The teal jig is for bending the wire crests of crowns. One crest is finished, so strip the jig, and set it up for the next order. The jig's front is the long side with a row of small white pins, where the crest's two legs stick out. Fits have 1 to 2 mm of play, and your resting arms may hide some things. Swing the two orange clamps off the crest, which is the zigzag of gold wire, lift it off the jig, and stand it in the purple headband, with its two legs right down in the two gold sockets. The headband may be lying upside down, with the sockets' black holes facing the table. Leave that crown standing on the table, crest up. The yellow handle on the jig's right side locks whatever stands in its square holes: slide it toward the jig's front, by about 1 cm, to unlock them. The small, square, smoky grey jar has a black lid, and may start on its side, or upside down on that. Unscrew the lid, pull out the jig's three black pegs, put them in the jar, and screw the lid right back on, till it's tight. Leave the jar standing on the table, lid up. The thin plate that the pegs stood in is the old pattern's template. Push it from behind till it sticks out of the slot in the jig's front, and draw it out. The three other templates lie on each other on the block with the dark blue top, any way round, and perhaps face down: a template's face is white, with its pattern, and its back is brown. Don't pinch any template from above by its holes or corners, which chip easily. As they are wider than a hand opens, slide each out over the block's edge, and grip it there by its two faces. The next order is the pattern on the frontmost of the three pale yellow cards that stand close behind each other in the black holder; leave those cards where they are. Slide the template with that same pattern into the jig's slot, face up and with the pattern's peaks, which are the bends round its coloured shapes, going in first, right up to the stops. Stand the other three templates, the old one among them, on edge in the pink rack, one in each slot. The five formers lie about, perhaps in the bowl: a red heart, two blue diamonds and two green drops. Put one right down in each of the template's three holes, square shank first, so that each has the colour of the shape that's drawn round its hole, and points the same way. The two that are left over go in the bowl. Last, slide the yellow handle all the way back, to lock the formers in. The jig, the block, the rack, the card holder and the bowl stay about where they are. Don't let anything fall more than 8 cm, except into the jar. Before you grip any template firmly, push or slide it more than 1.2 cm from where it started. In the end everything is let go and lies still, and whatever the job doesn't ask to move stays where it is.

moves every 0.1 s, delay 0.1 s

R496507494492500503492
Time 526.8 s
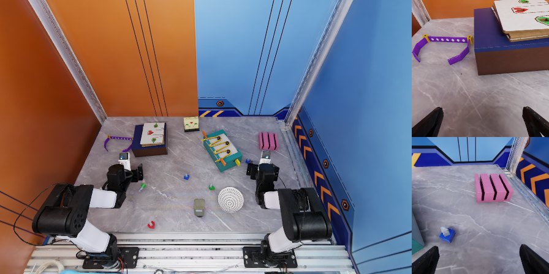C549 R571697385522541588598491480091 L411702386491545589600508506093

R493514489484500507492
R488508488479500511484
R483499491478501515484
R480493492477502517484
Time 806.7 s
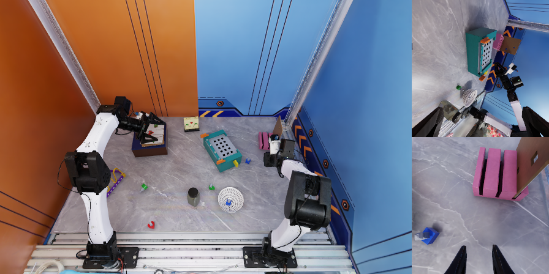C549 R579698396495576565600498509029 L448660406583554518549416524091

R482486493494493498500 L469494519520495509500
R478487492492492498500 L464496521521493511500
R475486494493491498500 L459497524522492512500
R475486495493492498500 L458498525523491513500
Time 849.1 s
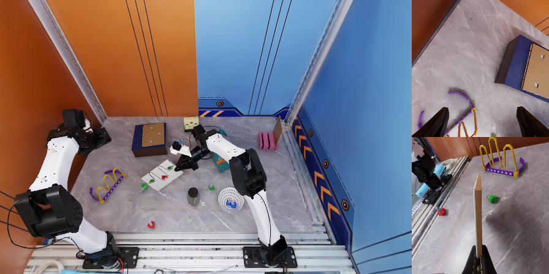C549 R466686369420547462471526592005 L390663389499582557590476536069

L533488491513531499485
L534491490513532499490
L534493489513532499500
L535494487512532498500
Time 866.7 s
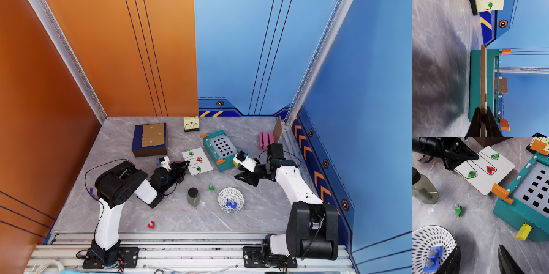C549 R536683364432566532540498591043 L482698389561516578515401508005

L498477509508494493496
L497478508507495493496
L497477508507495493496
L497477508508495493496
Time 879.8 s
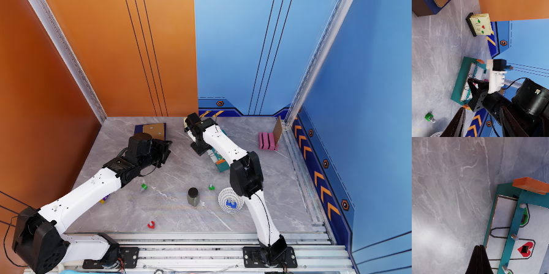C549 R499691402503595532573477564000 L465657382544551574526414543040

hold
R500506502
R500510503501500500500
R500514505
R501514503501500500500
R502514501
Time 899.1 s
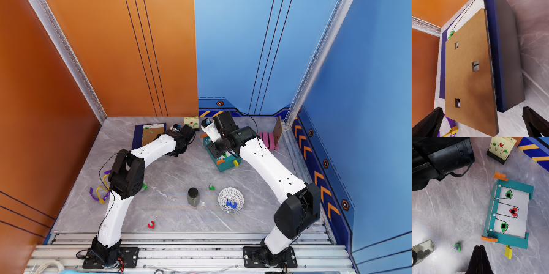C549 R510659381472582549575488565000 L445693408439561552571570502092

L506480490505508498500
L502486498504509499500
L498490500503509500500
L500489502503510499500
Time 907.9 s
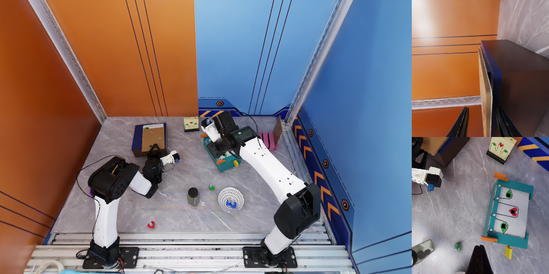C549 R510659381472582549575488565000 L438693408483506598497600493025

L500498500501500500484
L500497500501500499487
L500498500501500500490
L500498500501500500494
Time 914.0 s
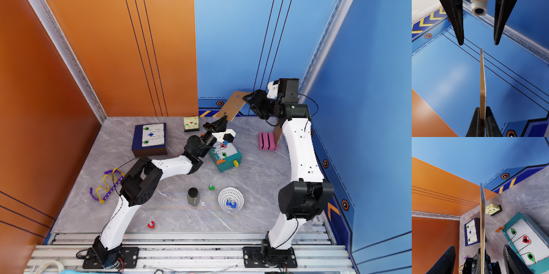C549 R545623412450546574564577496055 L526640408560457568561579495005

L499498500
L499498500
L499498500
L499498500
L499498500
L499498500
R498504505
R496506510500501500500
R495508513
R496507513
R498503512502502500500
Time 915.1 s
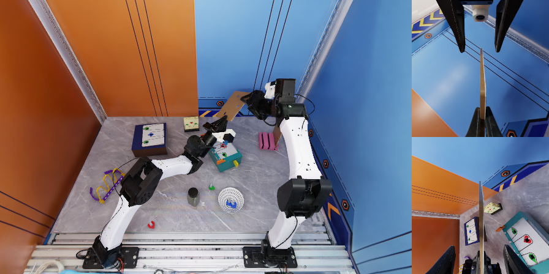C549 R542626414449547572563577494055 L526640408560457568561579495005

R499501511503502500500
R500499509503502499500
R500501509503502499500
R500502510502502499500
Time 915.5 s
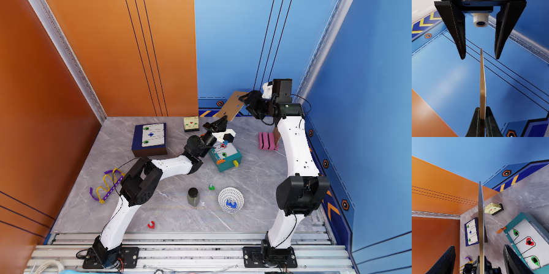C549 R541627416448547572563577495055 L526640408560457568561579495005

R499503510502502499500
R500502509502502499500
R502499507502502499500
R503497505503502499500
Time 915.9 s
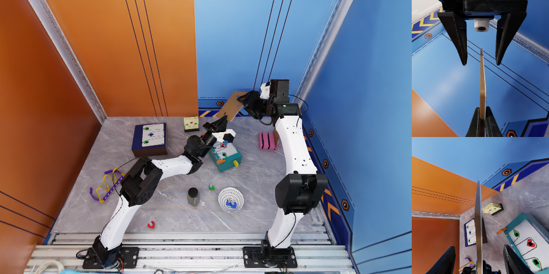C549 R540628417448547571563578495055 L526640408560457568561579495005

R504496505503502499500
R504497504503502499500
R504497504503502499500
R503498504502502499500
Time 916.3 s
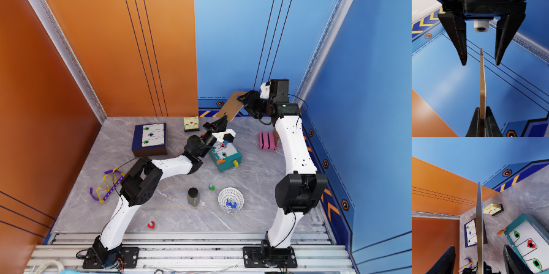C549 R540628418448546572563577495055 L526640408560457568561579495005

R503499502
R502501501
hold
R501501500500501500492
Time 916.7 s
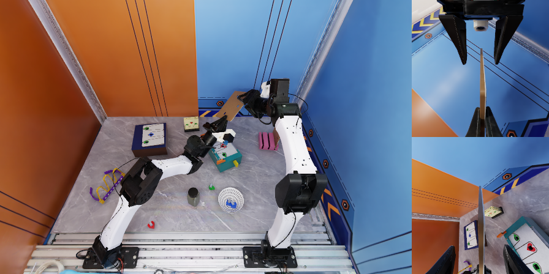C549 R541627418450546573564577496055 L526640408560457568562579495005

R500501499500500500492
R500502499499500500484
R500502498499500500484
R500502498499500500484
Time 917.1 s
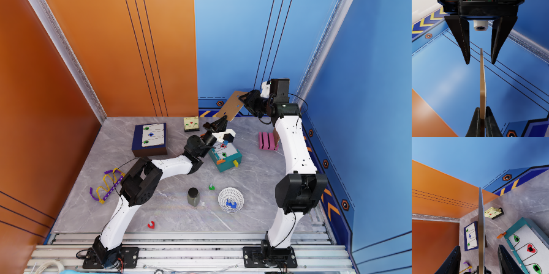C549 R541627419450545574564577496033 L526640408560457568562579495005

R500502499499500500484
R500501499499500500484
R500500499500500500485
R500500499500500500488
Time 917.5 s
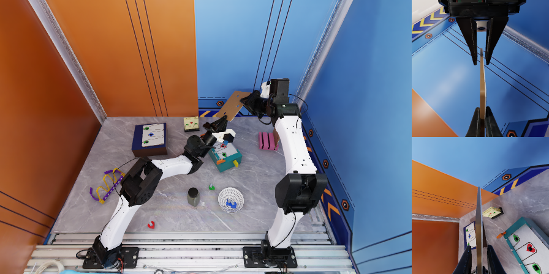C549 R541627419450546574564577495012 L526640408560457568562579495005

R500500499500500500491
R500499499500500500495
hold
hold
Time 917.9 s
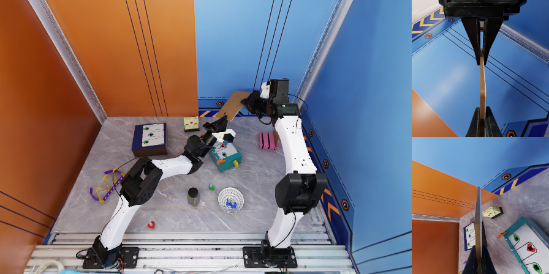C549 R541628419450546574563577495005 L526640408560457568562579495005

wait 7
L500500500500500500540
L500500500500500500540
L500501501500500500526
R499497500 L501506502
R499496500 L502508502498500502500
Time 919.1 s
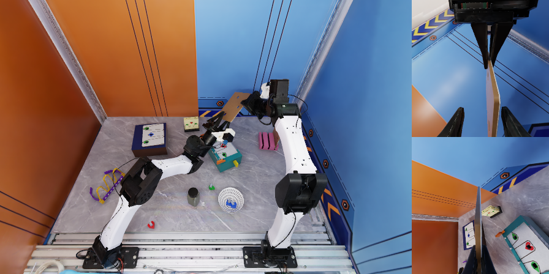C549 R541629418450547573564577494005 L526637408559454567563577497044

R499496500 L502508502497500502500
R499496501 L502508502498500502500
R499495501 L502508502498500502500
R499496501 L502508502
R499496500 L500503500499500500500
R499496500 L498498499501500498500
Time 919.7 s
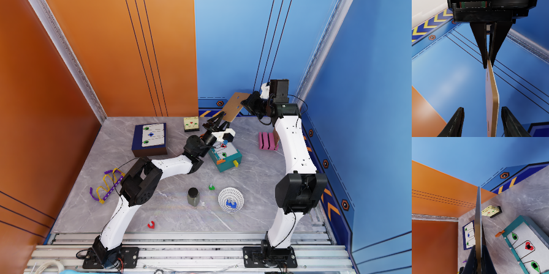C549 R541629418450547573564577494005 L526638408559455567563578496044

R499496500 L493502494501500499500
R499497500 L490506491
R500497500 L488509488500500499500
R500498499 L489501488
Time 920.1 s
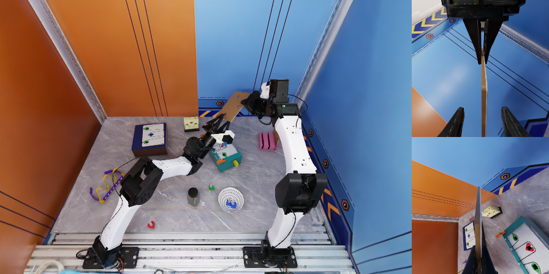C549 R541628419450546573564577495005 L525644407560459568561579494044

R499498499 L488490487502500497500
R499498499 L488484487504500496500
L488484488503500496500
L489488489503500497500
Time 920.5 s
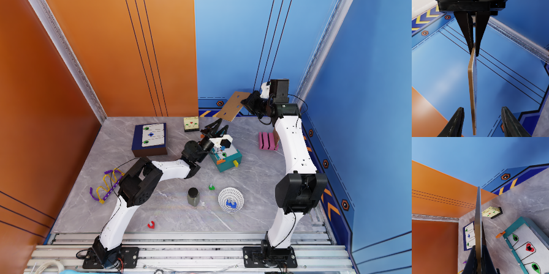C549 R541628418450546574564577495005 L523645405560459568561579494044

L490493489502500498500
L490494489
L492491491502500497500
L493488493503500497500
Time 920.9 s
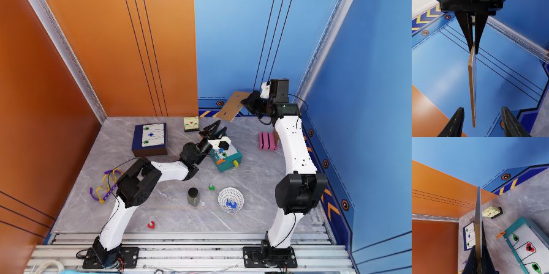C549 R541628418450546574564577495005 L522647404561460569560580493044

L494485494503500497500
L494486494503500497500
L494486494503500497500
L494487494503500497500
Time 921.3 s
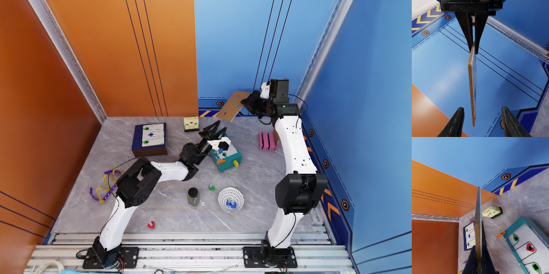C549 R541628418450546574564577495005 L521647403561460569560580493044

L495488495503500497500
L497492496
L499498498
L500502500
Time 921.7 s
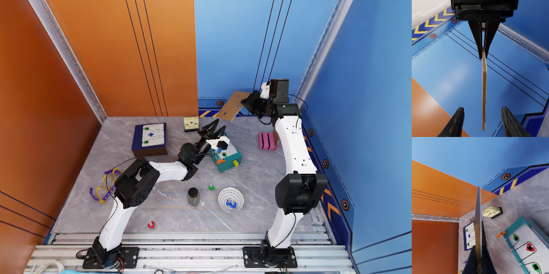C549 R541628418450546574564577495005 L520643402559456567563578496044

L500503501
L500503501
L501503501
L501502501
L501502501
L500502501
L500502501
L501502501
L501502501
R507499504505501496496 L489512501494497505540
R514499508511503491496 L478522503490494509540
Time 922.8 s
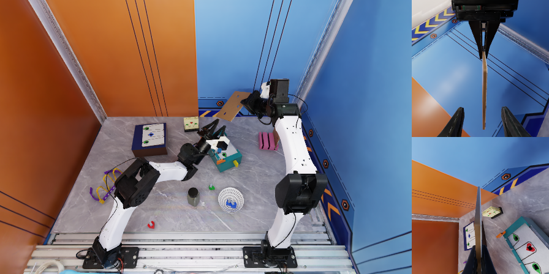C549 R541628418450545574564577496005 L519646401560459569560579494073

R516499509512504490496 L476523502489494510529
R522503510514506487496 L471518502490493510509
R527505512515507485496 L465519502489492511500
R530509511515508484496 L463523500488492512500
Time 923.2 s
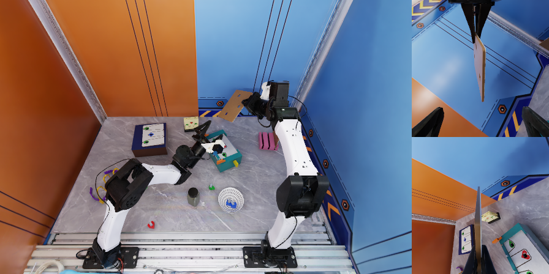C549 R544630419456542579571570502005 L510652400560474576552584488091

R534510512516509483496 L462524500487492513500
R536511511517510482496 L462526501487492513500
R535509510517509483496 L463528501487492513500
R536508510518510482496 L462529502486492514500
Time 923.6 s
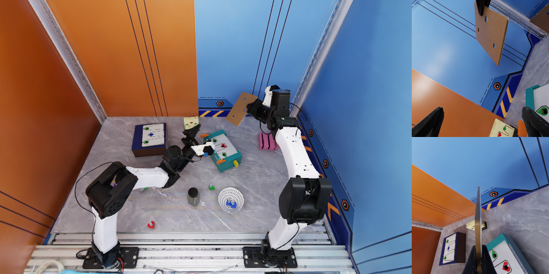C549 R551636420465539585579561505005 L499657399556488582544588482091

R537507510518510481496 L461531501486492514500
R535506508517510482496 L464529501487493513500
R536507508518510482496 L462529501486492514500
R537507507519511481496 L461531502485492515500
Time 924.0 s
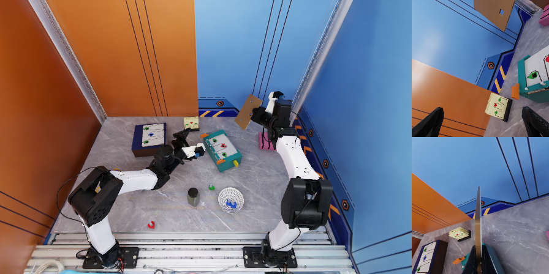C549 R559643421476532592588546507005 L486664399550507587534590473091

R535505506518510483496 L464529501487493513500
R536505506518511482496 L463530502486493514500
R538504505519511481496 L461533502485492515500
R534503504518510483496 L466530501486493513500
